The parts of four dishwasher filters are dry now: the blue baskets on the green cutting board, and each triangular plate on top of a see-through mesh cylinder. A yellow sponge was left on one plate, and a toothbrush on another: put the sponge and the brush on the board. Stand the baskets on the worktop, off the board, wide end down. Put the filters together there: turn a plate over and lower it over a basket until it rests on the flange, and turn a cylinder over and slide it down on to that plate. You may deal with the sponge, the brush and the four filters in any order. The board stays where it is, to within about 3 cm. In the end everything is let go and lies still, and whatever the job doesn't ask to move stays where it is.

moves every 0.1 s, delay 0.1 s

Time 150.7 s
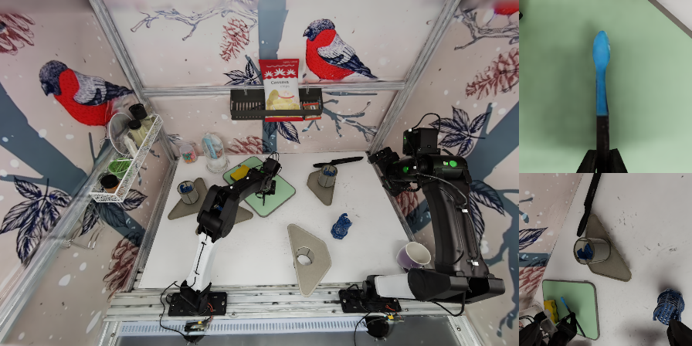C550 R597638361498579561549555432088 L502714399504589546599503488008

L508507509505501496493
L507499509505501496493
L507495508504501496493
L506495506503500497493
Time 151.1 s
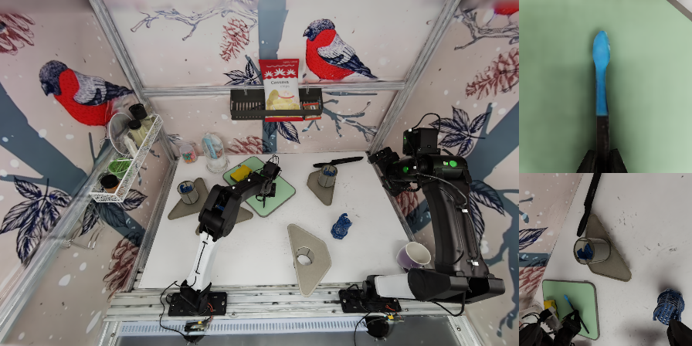C550 R597638361498579561549555432088 L502717400505588547599502487008

L506495506503500497493
L505495506503500497533
L505495506503500497533
L505495505503500497524
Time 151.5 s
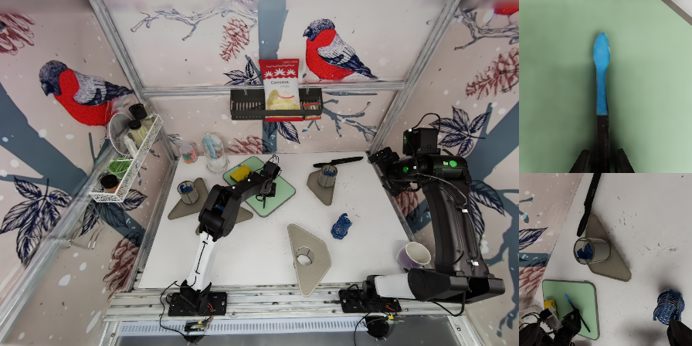C550 R597638361498579561549555432088 L503716400505587548599501487039

L504496503
L502497502
L501498500
L502478498501500499500
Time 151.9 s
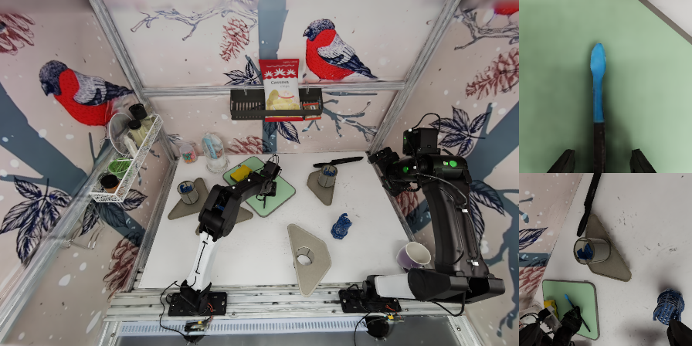C550 R597638361498579561549555432088 L504716401507586550599500487039

L503458497503500498500
L502443492503499498500
L503426490504499498500
L503421493506498497500
